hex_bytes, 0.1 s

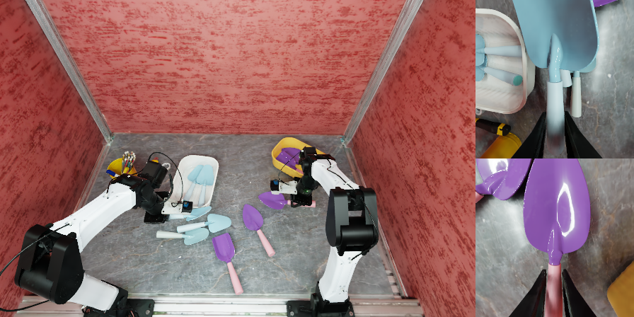R 219 837 471, -18 98 1, 14 1 99, 19. L -233 799 395, 18 97 13, -3 14 -99, 23. Camera 892, 1 78 63, 100 -1 0

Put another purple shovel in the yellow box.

80C8007BF800800800FFF800800800800800800FFF
